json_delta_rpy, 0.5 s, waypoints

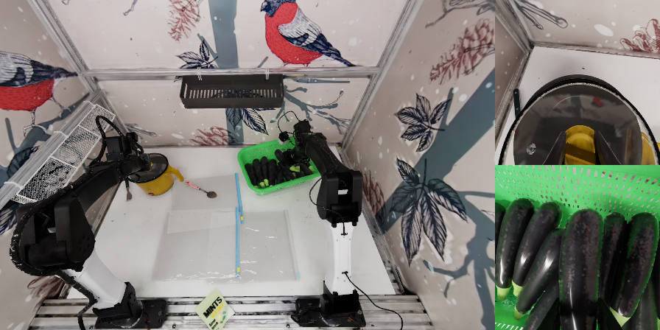R 549 -233 99, 39 23 -89, 45 -89 -3, 30. L 501 371 169, 73 10 -68, 13 -99 0, 27. Camera -52 -58 795, 64 0 -77, -1 -100 -1

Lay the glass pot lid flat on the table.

{"right": {"position": {"x": -56.5, "y": 14.5, "z": 84.3}, "rotation": {"roll": 3.9, "pitch": -4.2, "yaw": 0.5}, "grip": 0.30}, "left": {"position": {"x": -15.8, "y": -61.3, "z": 62.7}, "rotation": {"roll": 0.6, "pitch": -6.4, "yaw": -7.4}, "grip": 0.25}}
